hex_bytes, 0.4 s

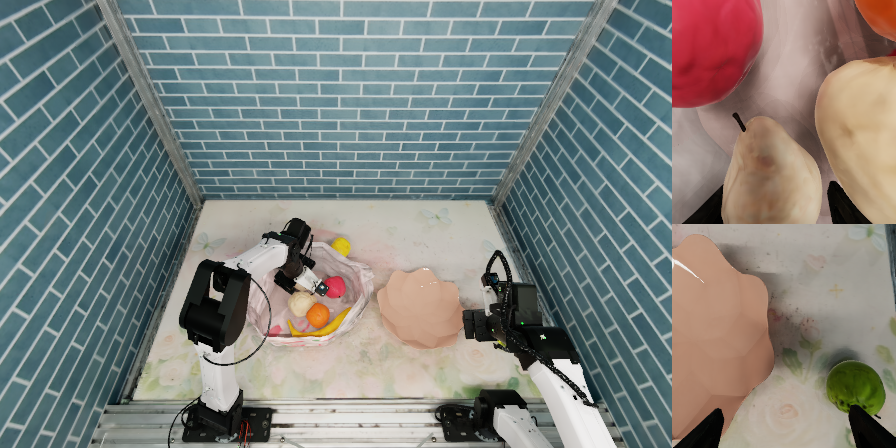R 371 751 333, 8 83 55, 99 -11 2, 88. L -109 850 501, 9 98 19, -58 21 -79, 71. Camera 886, 0 76 65, 100 0 0

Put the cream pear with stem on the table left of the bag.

8CB2B973E8D967A6861007F07D56C57ED7FF7E2785
